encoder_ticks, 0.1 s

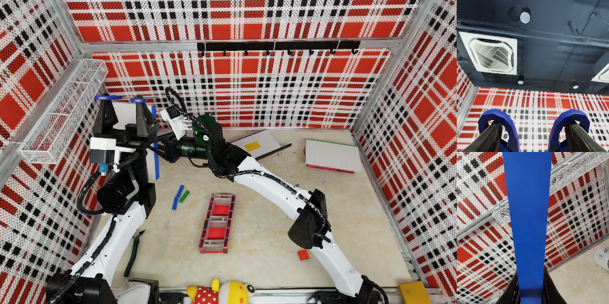R joints 53 137 140 -7 -27 28, 351 278 370, 18 98 -5, 85 -19 -49, 16. L joints -7 69 53 83 0 0, 276 267 581, 40 -5 92, -12 -99 0, 64. Camera -112 57 890, 63 0 -77, -1 -100 -1
2654,3603,3642,1964,1739,2364,16,1971,2838,2652,2994,2052,2051,64

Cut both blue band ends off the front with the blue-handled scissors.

2637,3579,3597,1982,1712,2391,0,1971,2838,2652,2993,2050,2051,22
